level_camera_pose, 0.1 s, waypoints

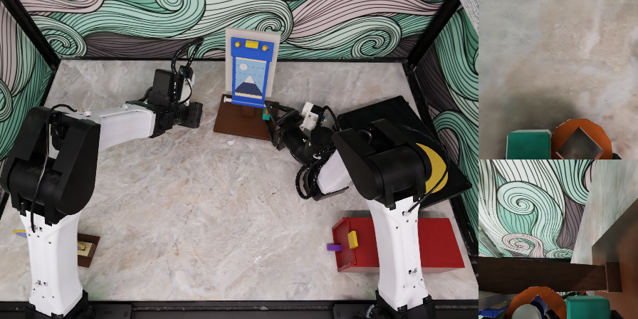R 86 639 479, -60 -1 80, 1 100 2, 59. L -133 685 521, 18 74 65, 97 -1 -26, 60. Camera 708, 1 88 47, 100 -1 0
R521660370440499580501600502059 L467671380518574565597499474060

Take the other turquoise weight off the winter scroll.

R522660370440499580501600502019 L467674380517575564597500475078
